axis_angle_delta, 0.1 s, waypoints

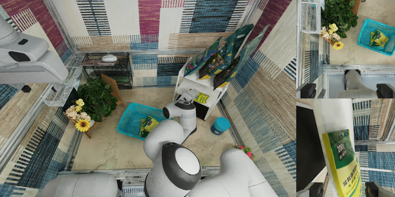R 508 -272 196, 54 -79 -29, 17 -24 96, 53. L 239 373 623, 0 0 -100, -1 -100 0, 78. Camera -32 55 889, 63 -1 -77, -3 -100 -2

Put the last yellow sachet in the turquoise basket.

right position: 0.6 -0.6 -0.3; rotation: -0.62 -0.27 0.74 0.2; gripper: 5.5
left position: 0.0 0.0 0.0; rotation: 0.67 0.31 -0.67 0.8
